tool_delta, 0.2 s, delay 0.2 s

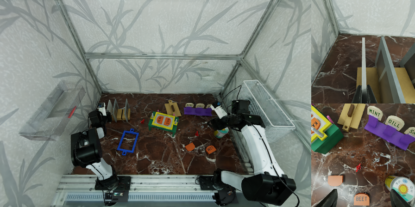R 355 654 406, -25 82 51, 90 0 44, 72. L -355 765 552, -6 39 92, 100 -1 7, 6. Camera 886, 1 77 64, 100 -1 0

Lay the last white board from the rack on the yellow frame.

R500500500500500500499 L570520455516520537494
